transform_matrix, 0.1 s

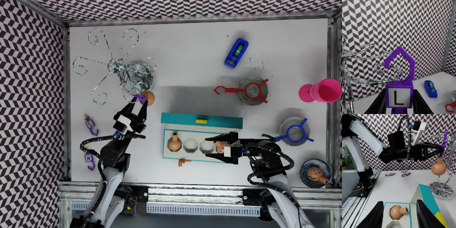R 249 -49 255, -1 100 0, 100 1 -2, 45. L 402 173 285, 86 -47 18, -48 -88 0, 31. Camera 377 -4 1071, -2 10 -99, -1 -100 -10
right matrix: 0.021 1.000 -0.006 0.249 0.003 0.006 1.000 -0.049 1.000 -0.021 -0.003 0.255; gripper: 0.045
left matrix: -0.161 -0.479 0.863 0.402 0.089 -0.878 -0.470 0.173 0.983 0.001 0.184 0.285; gripper: 0.031

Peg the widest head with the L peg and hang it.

left matrix: -0.149 -0.479 0.865 0.402 0.086 -0.878 -0.471 0.173 0.985 0.004 0.172 0.280; gripper: 0.000
